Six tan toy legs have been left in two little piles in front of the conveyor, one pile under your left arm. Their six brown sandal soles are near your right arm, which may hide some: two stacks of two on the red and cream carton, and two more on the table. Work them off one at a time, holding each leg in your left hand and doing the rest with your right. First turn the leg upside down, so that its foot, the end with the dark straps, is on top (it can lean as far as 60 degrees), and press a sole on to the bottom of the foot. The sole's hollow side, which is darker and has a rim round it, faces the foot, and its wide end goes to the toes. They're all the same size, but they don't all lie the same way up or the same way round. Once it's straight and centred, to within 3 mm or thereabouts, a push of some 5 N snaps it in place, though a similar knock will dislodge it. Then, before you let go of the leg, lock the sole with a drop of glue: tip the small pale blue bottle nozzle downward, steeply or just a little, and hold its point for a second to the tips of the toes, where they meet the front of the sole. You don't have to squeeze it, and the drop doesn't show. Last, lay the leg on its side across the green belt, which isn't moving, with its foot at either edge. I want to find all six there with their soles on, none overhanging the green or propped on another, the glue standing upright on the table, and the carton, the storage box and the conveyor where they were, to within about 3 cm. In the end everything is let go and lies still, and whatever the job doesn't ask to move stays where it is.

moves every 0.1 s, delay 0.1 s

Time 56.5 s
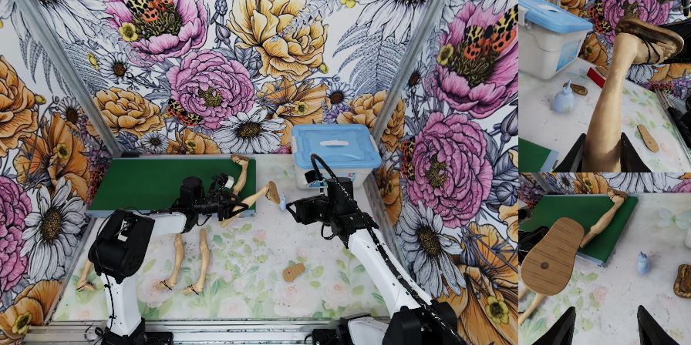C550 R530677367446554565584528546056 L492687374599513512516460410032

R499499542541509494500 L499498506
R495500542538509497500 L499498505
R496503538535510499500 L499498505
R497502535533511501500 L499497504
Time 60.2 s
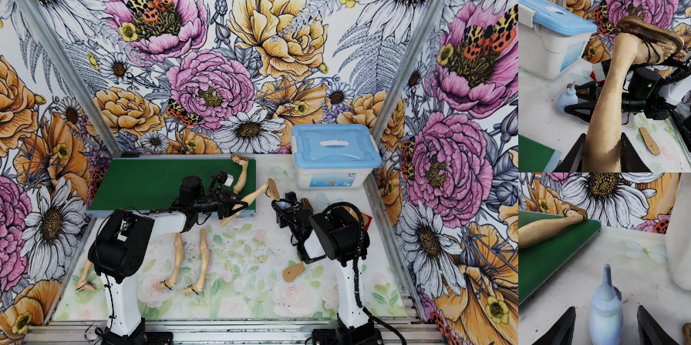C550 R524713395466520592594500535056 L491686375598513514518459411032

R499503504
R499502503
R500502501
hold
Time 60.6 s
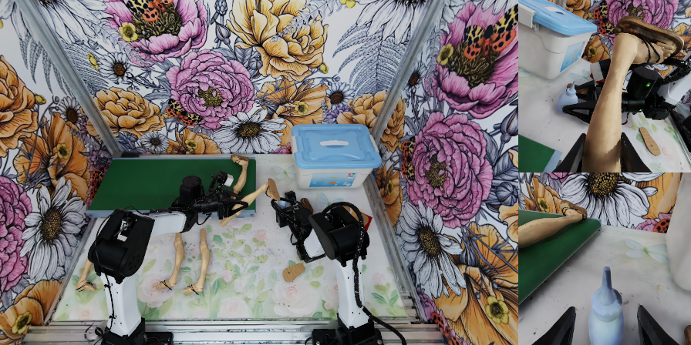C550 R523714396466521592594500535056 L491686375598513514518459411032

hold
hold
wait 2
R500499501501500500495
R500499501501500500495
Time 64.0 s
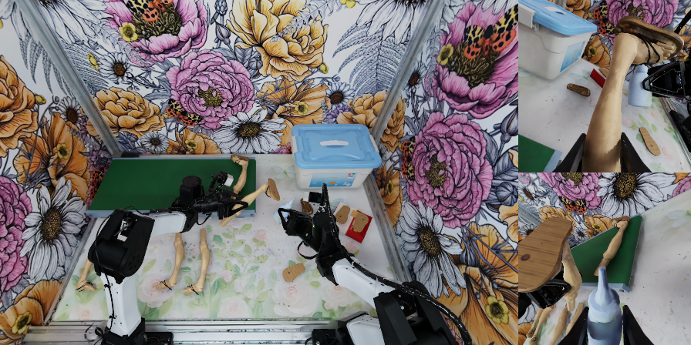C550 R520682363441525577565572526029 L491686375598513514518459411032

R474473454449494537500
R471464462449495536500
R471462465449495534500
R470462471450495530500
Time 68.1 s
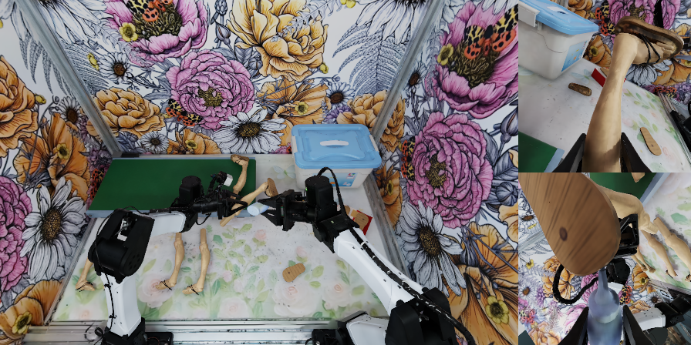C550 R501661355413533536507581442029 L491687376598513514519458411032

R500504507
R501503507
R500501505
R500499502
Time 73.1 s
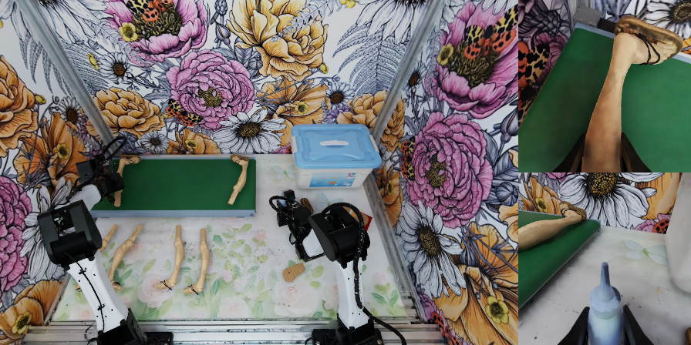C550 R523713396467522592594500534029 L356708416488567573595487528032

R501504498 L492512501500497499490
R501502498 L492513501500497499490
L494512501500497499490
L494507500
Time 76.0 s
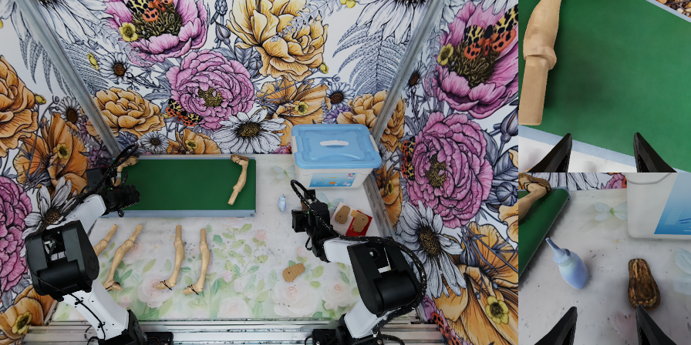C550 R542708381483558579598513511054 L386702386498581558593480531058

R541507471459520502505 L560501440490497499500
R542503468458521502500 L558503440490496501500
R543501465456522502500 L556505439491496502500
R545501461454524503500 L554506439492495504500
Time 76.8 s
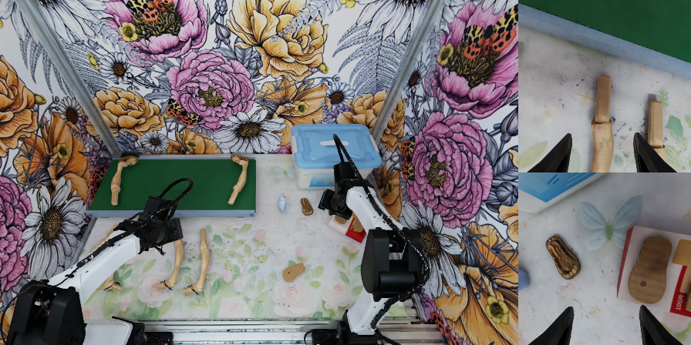C550 R569701377502595530590512459061 L429704353498588547595488527058

R520500474475511502500 L545506442500492508500
R509502477482505501500 L541506445502496508500
R502502481487502500500 L537504450503498509500
R500503485491500500500 L523505463502499508500
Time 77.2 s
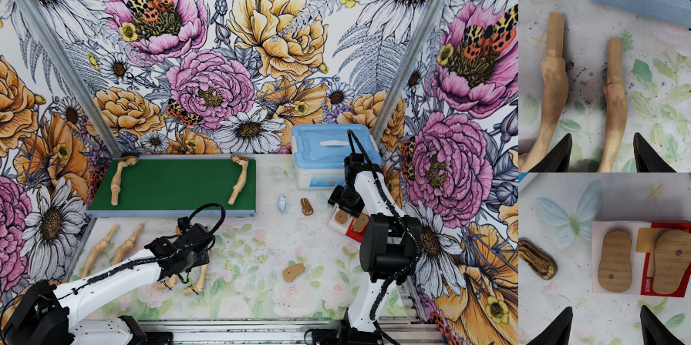C550 R575700374502599512584505447062 L453705333497588547598492520058

R500503488493500500500 L513504474502500508500
R500502491494500499500 L501498490503497506500
R500502492495500499500 L496494498503497504500
R500502494496500499500 L493494502503497504500
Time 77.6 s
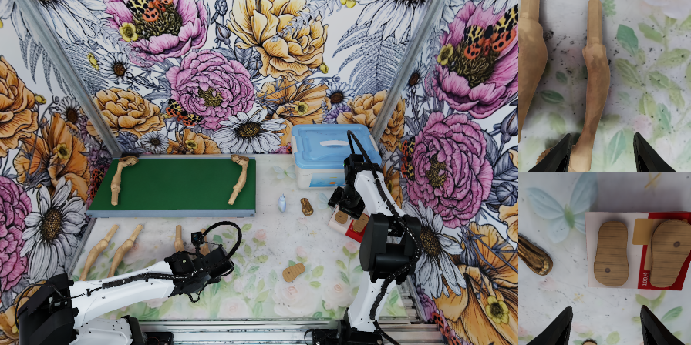C550 R575700372502600509584503446062 L458708326495588547598496518058

R500502496497500500500 L492495502502498504500
L492495501502498504500
L493495501501499504500
L494496501501499503500
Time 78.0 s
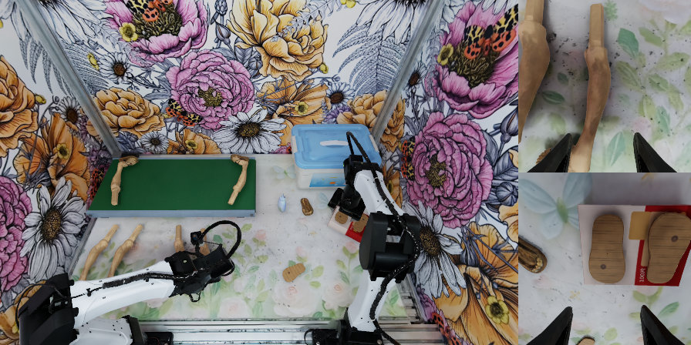C550 R575701371502600505584501446062 L458707327493587548598497520058

L496497500
L497499500
hold
hold
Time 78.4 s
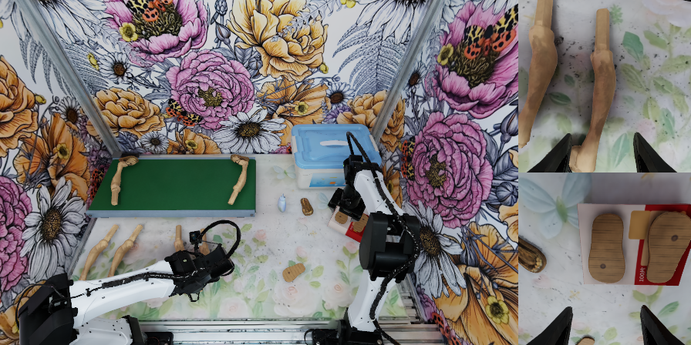C550 R575701370502600505584501446062 L456706327491587549598499520058

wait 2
R502503506502499499500 L508501504499503495500
R504507512504499499500 L515504509499505491500
R506517515503499499500 L515510516497506488500
R508526515 L512516521495506485500
R508529510500500499500 L503524521494504488500
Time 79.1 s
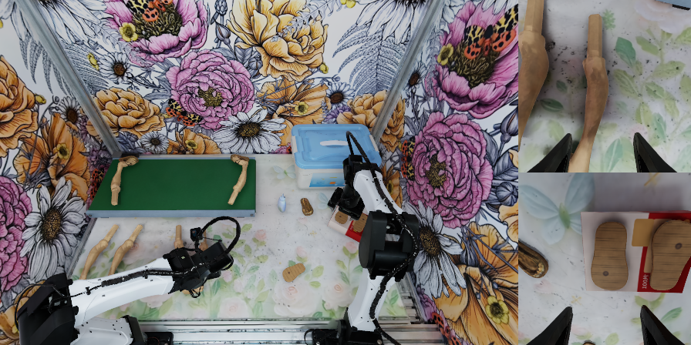C550 R576703373502600507584502446062 L458707331496587549598493520058

R508529504 L499528518494503490500
R506523499499500500500 L502528513495504493500
R504518497498500500500 L503527510497504495500
R504512498 L505524506497504496500
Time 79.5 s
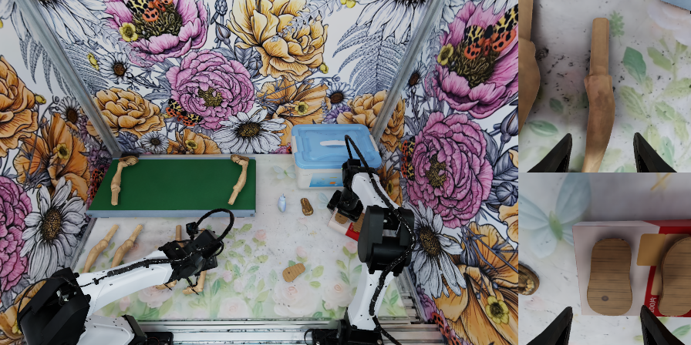C550 R577709375503600506584501445062 L455713337501589545597488522058

R503509497 L503522504497503497500
R502507497 L502519501497503498500
R502507496 L501516499497503499500
R502507496 L501513497497503499500
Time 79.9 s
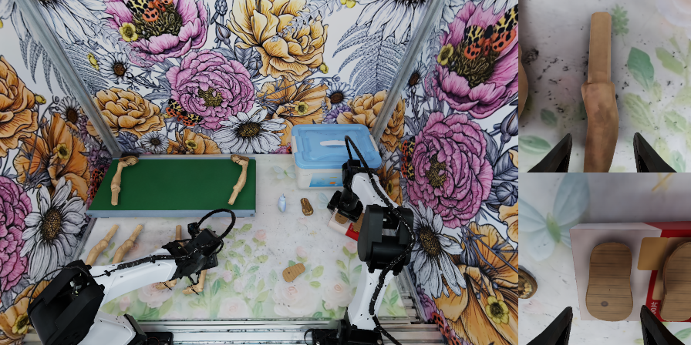C550 R577710375503600506584501445062 L454718339501590544597488522058

R502507496 L502510497498502498500
R502506497 L502509496498502498500
R502503498 L501509496497502498500
R501502499 L501509496497502498500
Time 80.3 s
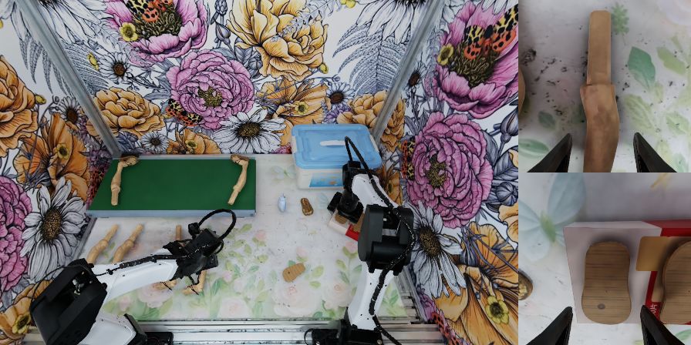C550 R578712374503600505584501445062 L454719339501590544597488522058

L501509495497502498500
L501508496498502499500
L502505497
L502502500
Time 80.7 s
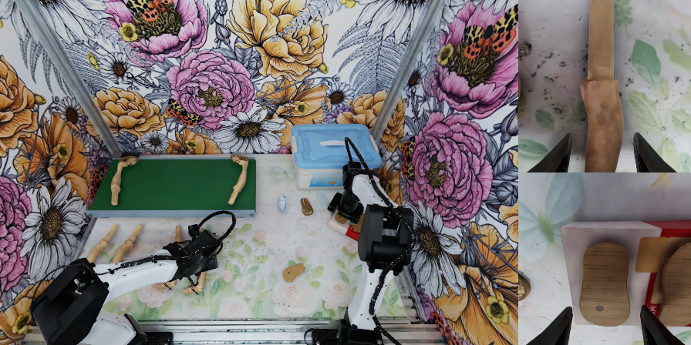C550 R578712374503600505584501446062 L454721338503591542597487521058

hold
hold
hold
hold
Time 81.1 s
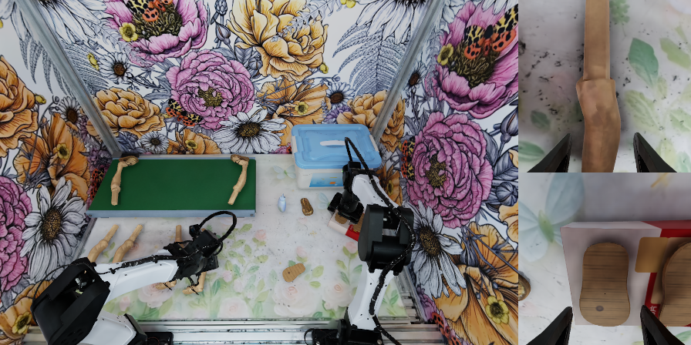C550 R578712374503600505584501446062 L455721338504591542597486520058

hold
R500500500500500500495 L499500499500500500460
R500500500500500500495 L499500499500500500460
R500500500500500500494 L499500500500500500462
R500500500500500500494 L499499500500500500472
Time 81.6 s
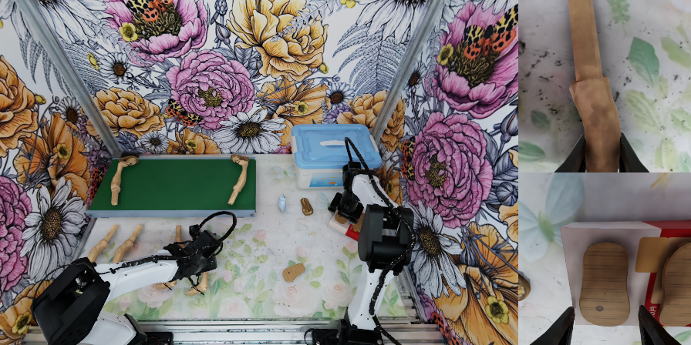C550 R578712374503600505584501446057 L455721338504591542597487520029

R500500500500500500494 L499499500500500500472
R500500500500500500494 L499499500500500500472
R500500500500500500494
R500500500500500500494
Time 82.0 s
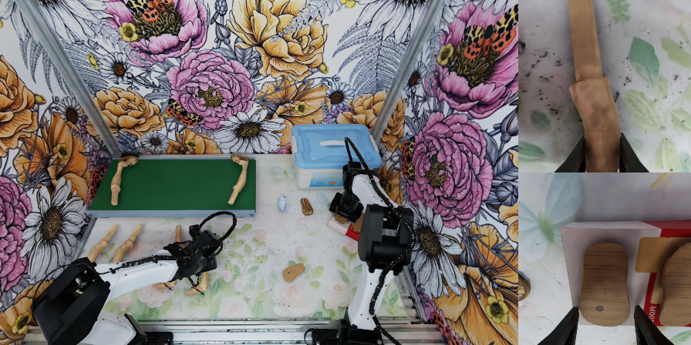C550 R578712374503600505584501446049 L455721338504591542597487520029

R500500500500500500494
R500500500500500500494
R500500500500500500494
R500500500500500500494
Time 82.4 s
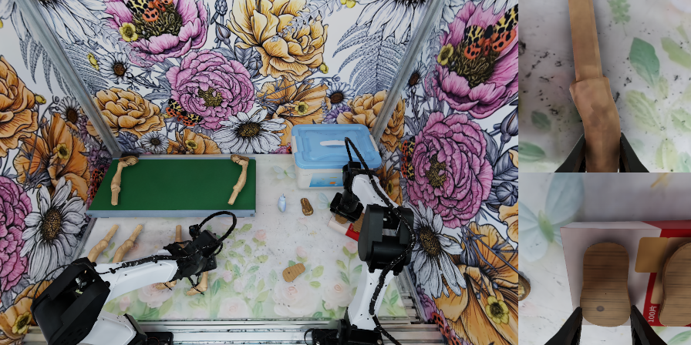C550 R578712374503600505584500446043 L455721338504591542597487520029

R500500500500500500495
R500500500500500500495
R500497499499500500507 L499496497499499501490
R499493497 L497493494
R497484499501500500500 L499483491497497500490
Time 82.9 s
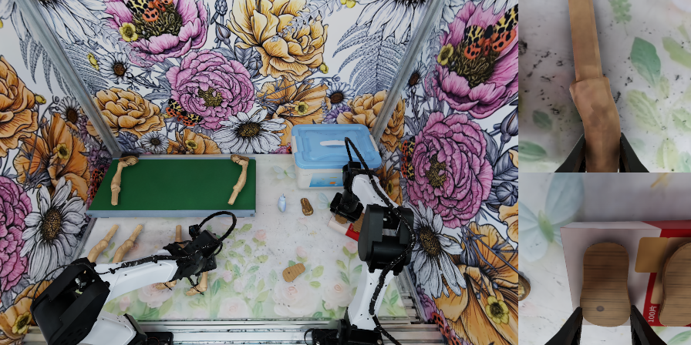C550 R578712374503600505584500446043 L454721337503591541597488520029

R494475500504500499500 L502474490496495498490
R481462499511500499500 L515464498492487492490
R470450497519499499500 L527458506489480486490
R452443483524497501500 L539459518483470483490
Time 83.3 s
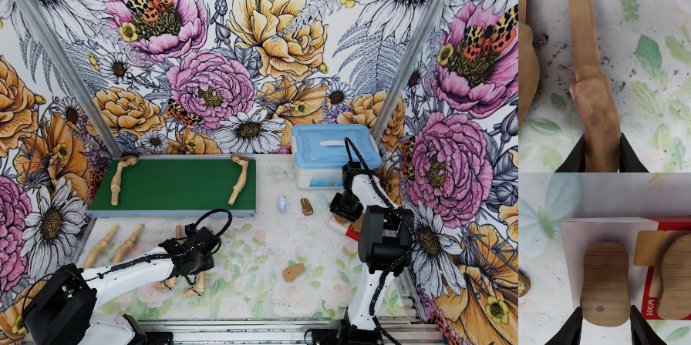C550 R576709373503600506584501446043 L455714336503593537595486527029

R441445474527496503500 L543467524477463482490
R437451468527496506500 L542476528472458484490
R437455468526497509500 L541478528470457485490
R437455472526498513500 L539478524470459488490
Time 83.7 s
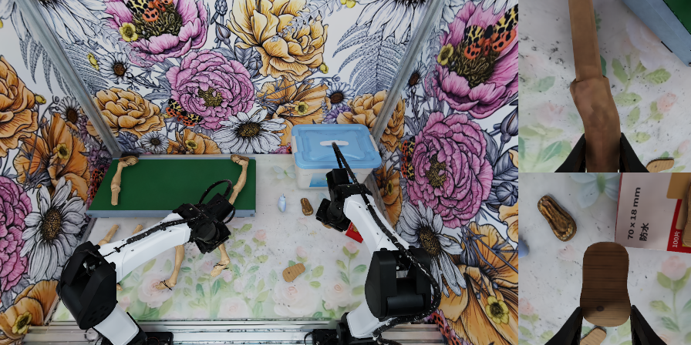C550 R555694358499595530589515456043 L471700350512597520573477564029

R437454473526498516500 L537478522471461490490
R437453473525497519500 L531483517475467493490
R437453473524497522500 L525488513477473495490
R436451473522497526500 L515495505483481497490
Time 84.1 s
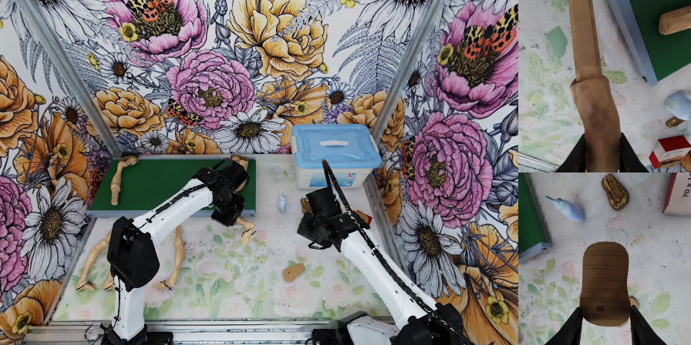C550 R535683346481585549588536470043 L484692363520598508545484588029

R435450473520496528500 L510499502487487498490
R437451474517494529500 L503502495490492500490
R440453475514493529500 L503502495493495500490
R452465483510494523500 L502504495495497500490
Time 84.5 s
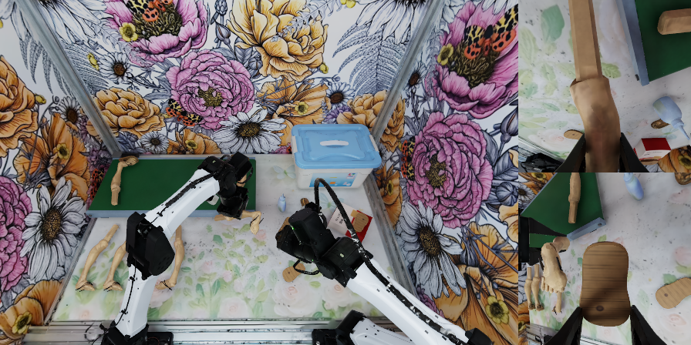C550 R515673334457571556580559487043 L486691365521598502536490593029

R462474489508495518500 L502504496496498500490
R476484498505498512500 L503504497496498500490
R486489502504500509500 L503504497497498500490
R491489504504501507500 L503504499497499500490
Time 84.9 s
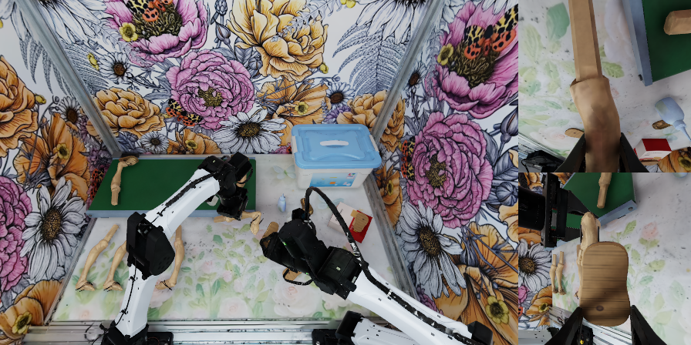C550 R507671330448566555575566492043 L486691364521598501535492593029

R493488503504501506500 L503503499
R493485503504501506500 L502502500
R493485503504500506500
R493484502504500506500
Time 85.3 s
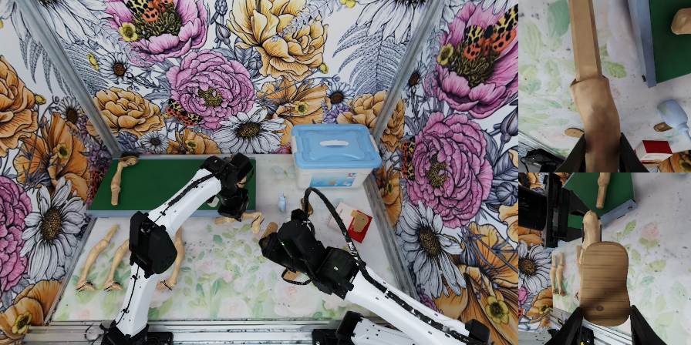C550 R506672331448566555575566491043 L486693364521598499535494594029

R493484502505500506500
R494485502504500506500
R497487502503500505500
R499490501502500503500
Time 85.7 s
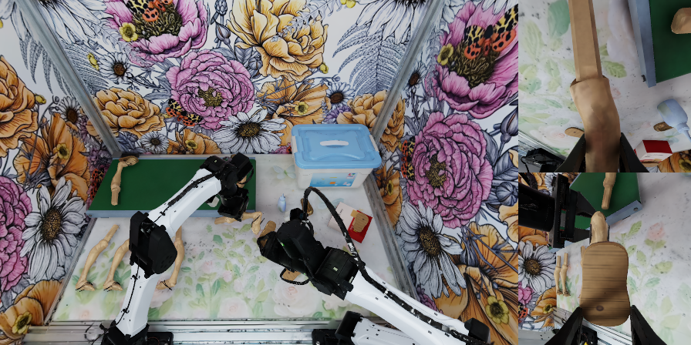C550 R505670331446563556572569493043 L486692364521598499535494594029

R500494500
R500496500
R500497500
R500497500
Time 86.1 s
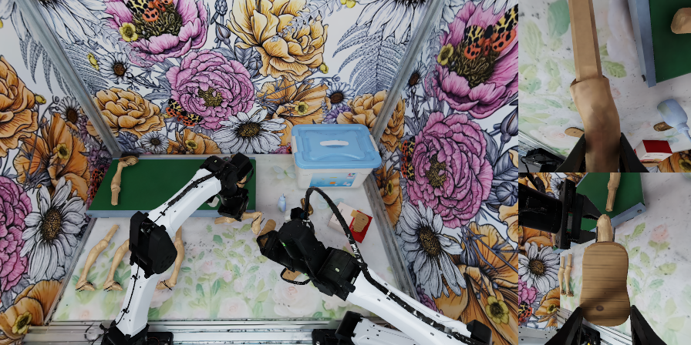C550 R505669331445561557571570493043 L486692364521598499535494594029

R500498500
R500498500
hold
hold
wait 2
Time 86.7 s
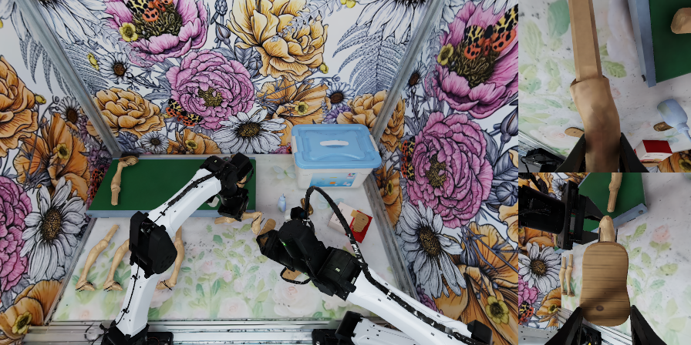C550 R505668331445561557571570494043 L486692364521598499535494594029

hold
R498501499499497501500
R495501498498494502500
R495501502496493503500
R495501507495492503500
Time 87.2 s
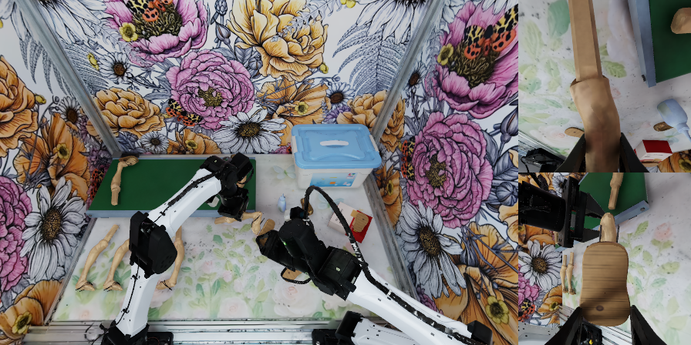C550 R504668331443561555570571494043 L486692364521598499535494594029

R497501513495494503500
R498503515495495503500
R499504512496496502500
R499502510497497501500
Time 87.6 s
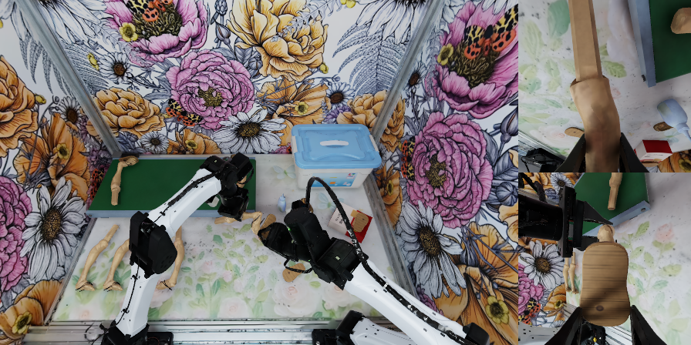C550 R506668336441562552568573491043 L486692364521598499535494594029

R496501505499497501500
R496501502
R497503501
R497503501
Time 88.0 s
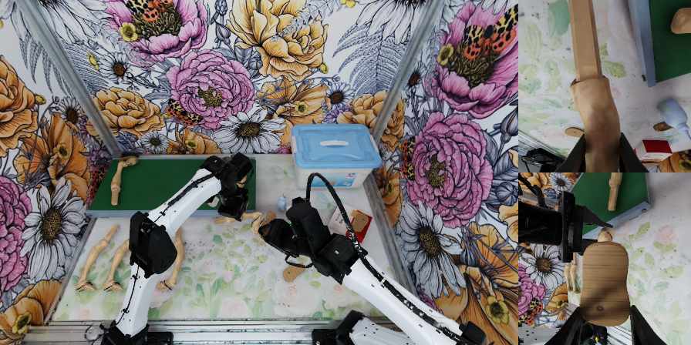C550 R506668337439562550567573491043 L486692364521598499535494594029

R498503501
R498503502
R498503502
R499503501
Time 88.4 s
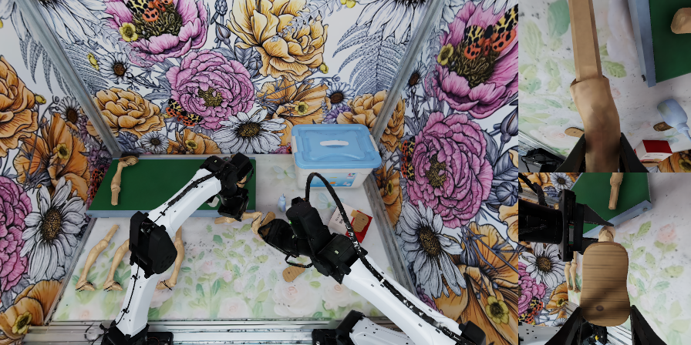C550 R505668337439562549567573491043 L486692364521598499535494594029

R499501501
hold
hold
hold
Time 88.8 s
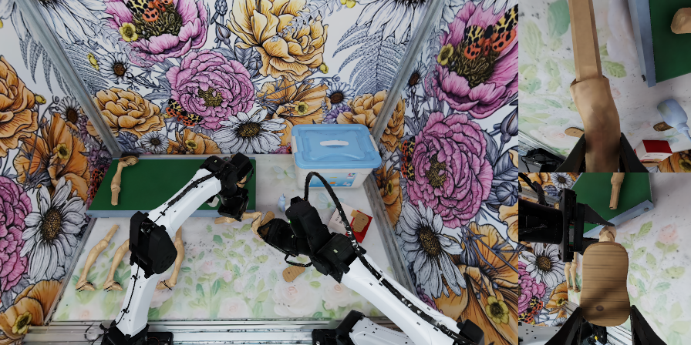C550 R505668338439562549567573492043 L486692364521598499535494594029

hold
R500501501
R498501503500501500500
R495503506
R493503508500502501500
R491505508
R490505508
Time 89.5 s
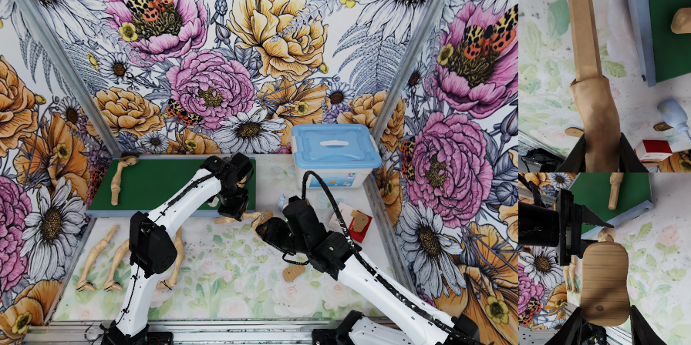C550 R503670339439562549568573491043 L486692364521598499535494594029

R491507507
R492510505499501500500
R493510503
R494509502499501500500
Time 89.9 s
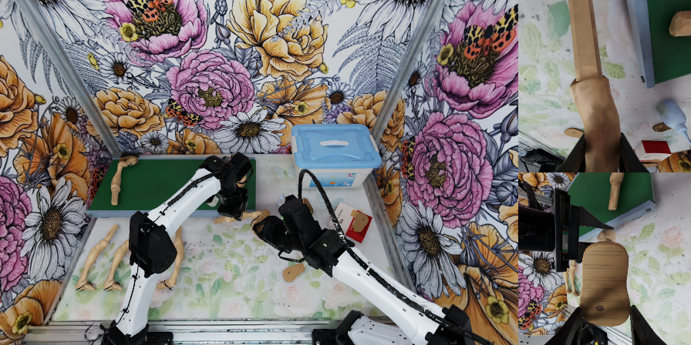C550 R501672341439563548568573490043 L486692364521598499534494594029

R495510500499501500500 L508495494499501497490
R497513498497500499500 L515490489498502494490
R497517495496499498500 L523484482496503490490
R497522494494499497500 L531477476495504486490
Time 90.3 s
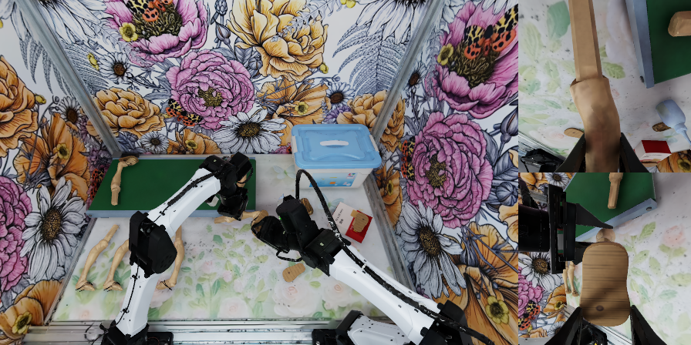C550 R500673342439563548568573490043 L486692364521598499534493594029

R497527492493499496500 L538472470493505482490
R496531490491498495500 L545466464492506479490
R497532490491498495500 L547464463491507478490
R497531489491498495500 L546462463491507477490
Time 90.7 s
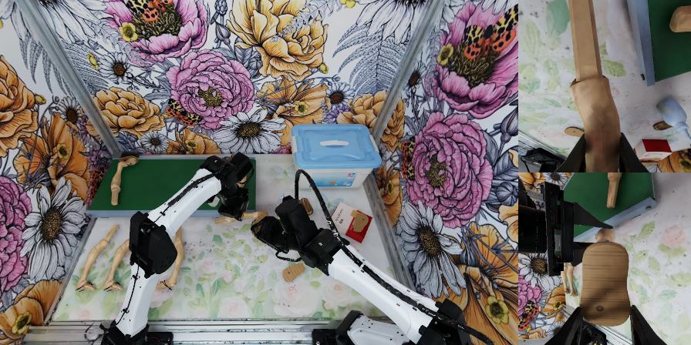C550 R500674342439563548568573490043 L487692364521598499535493594029

R497531489491498495500 L546462463491507477490
R497531489491498495500 L545463462491506477490
R497530489491498495500 L545463462491506477490
R497530488491498495500 L545463462490506477490
R498523491493499496500 L536472470492504482490
R499517493495500498500 L526480479495503487490
R499511496497500498500 L516488486496501492490
R500505498499501499500 L506495494498500497490
R500503499499502500500 L502498496499499498490
R501501500500502500500 L498501499499499500490
L499500498
L499500498
L499500498
L499500498
L499500498
L499500498
L499500498
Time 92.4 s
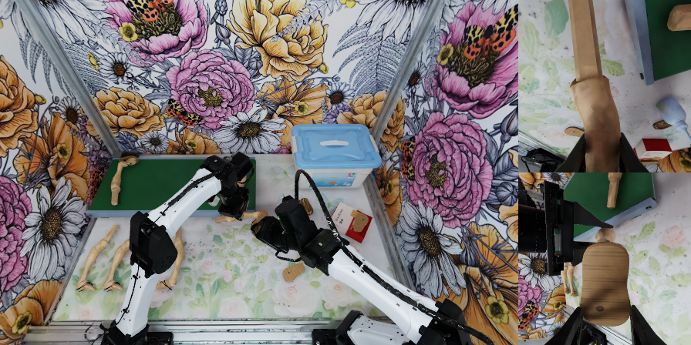C550 R500674342439563548568573490043 L487692364521598499536493593029

L500500498
L500500498
hold
hold
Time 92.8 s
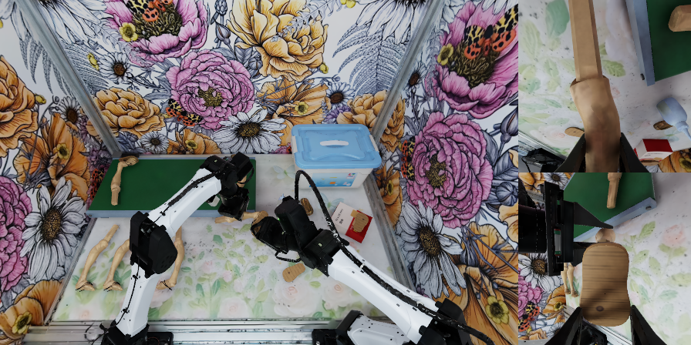C550 R500674342439563548568573490043 L486692364521598499536493593029

hold
hold
hold
R501499500500500500515
R501499500500500500515
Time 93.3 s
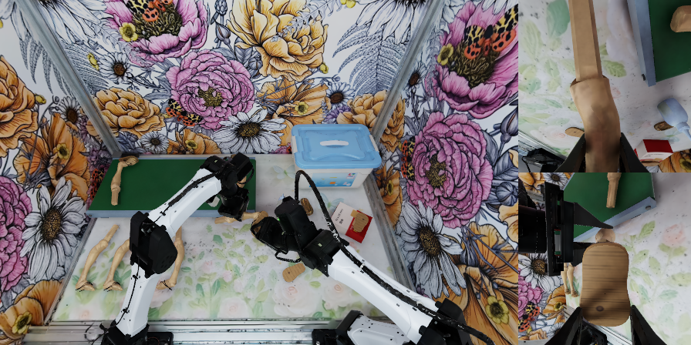C550 R500674342439563548568573489045 L486692364521598499535494593029

R500500499500499500509
hold
L498499501
L498499501
R503498495500498498500 L498499501
R506496492500497497500
R513486497510494496500
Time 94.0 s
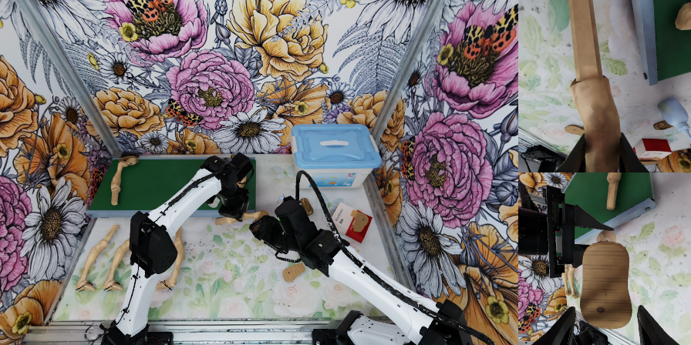C550 R500674342440563549567573489056 L487692363522597498534495594029

R519477504520492495500
R528477522535493491500
R532482537546494487500
R533500547549497482500
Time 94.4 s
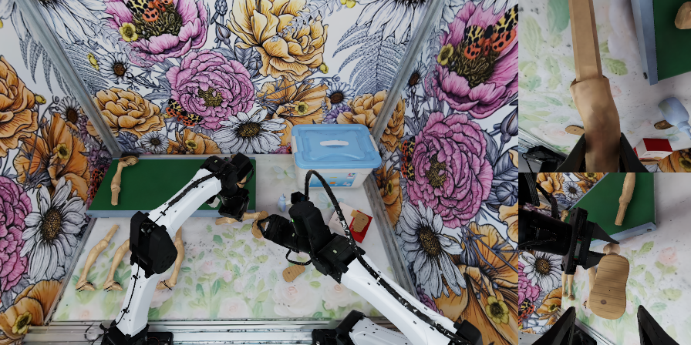C550 R507668344439554559570571508056 L487692363522598498535494594029

R533510553549500479500
R528516553545502479500
R523516552542504480500
R517514549538504482500
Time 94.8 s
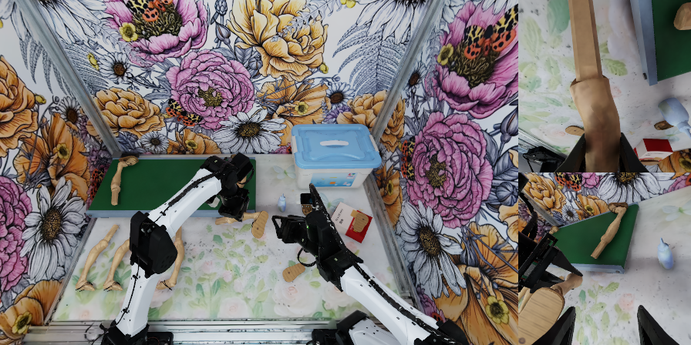C550 R520681359451538578584544532056 L487692364522598498535494594029

R515510547537505484500
R514508546535506485500
R513508545533506485500
R513519539526506485500
